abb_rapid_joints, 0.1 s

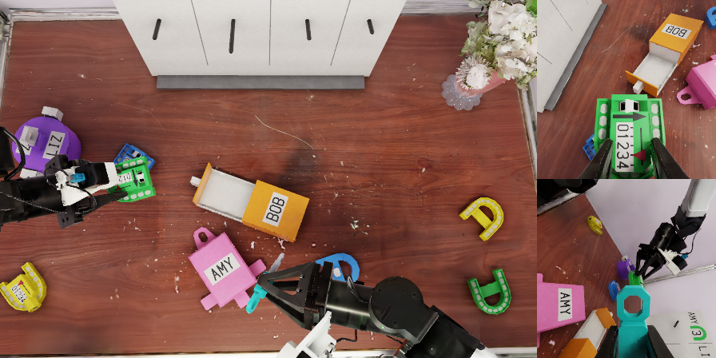R joints 51 56 27 16 -28 -72, 160 -2 217, 22 95 -20, 44 8 89, 22. L joints 12 90 67 -53 49 86, 330 244 161, 30 -71 -63, -95 -25 -17, 33. Camera 159 2 859, 24 -1 -97, -2 -100 1
T_ROB_R: MoveAbsJ [51.2,55.9,26.7,16.4,-27.5,-72.1], vmax, fine, tool0;
T_ROB_R: g_MoveTo 21.5;
T_ROB_L: MoveAbsJ [12.1,89.9,66.6,-52.9,49.4,85.6], vmax, fine, tool0;
T_ROB_L: g_MoveTo 33.4;

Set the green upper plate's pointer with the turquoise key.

T_ROB_R: MoveAbsJ [51.2,55.9,26.7,16.4,-27.5,-72.2], vmax, fine, tool0;
T_ROB_R: g_MoveTo 0.0;
T_ROB_L: MoveAbsJ [22.9,95.3,67.6,-59.3,46.7,90.6], vmax, fine, tool0;
T_ROB_L: g_MoveTo 0.0;
